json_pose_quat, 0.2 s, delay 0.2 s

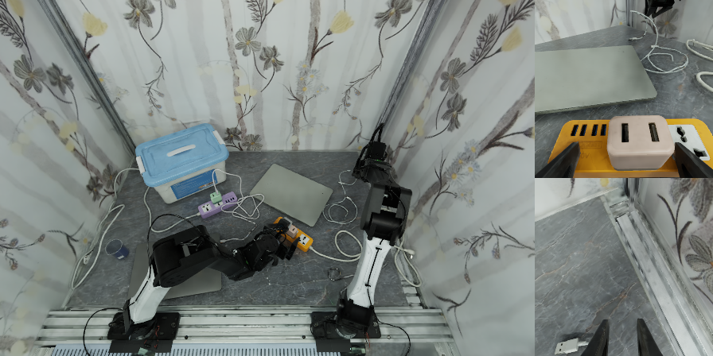R 556 -485 72, 56 -23 -79, -41 -91 -3, 24. L 294 -146 43, 72 -61 -34, -65 -76 -2, 83. Camera -127 -68 887, 63 0 -78, 0 -100 0
{"right": {"position": [0.556, -0.485, 0.072], "rotation": [0.054, 0.925, -0.203, 0.317], "gripper": 0.024}, "left": {"position": [0.294, -0.146, 0.043], "rotation": [0.192, 0.767, -0.287, 0.541], "gripper": 0.083}}

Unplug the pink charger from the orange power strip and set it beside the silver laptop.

{"right": {"position": [0.510, -0.433, 0.120], "rotation": [0.027, 0.951, -0.235, 0.201]}, "left": {"position": [0.291, -0.142, 0.034], "rotation": [0.182, 0.785, -0.289, 0.517], "gripper": 0.084}}
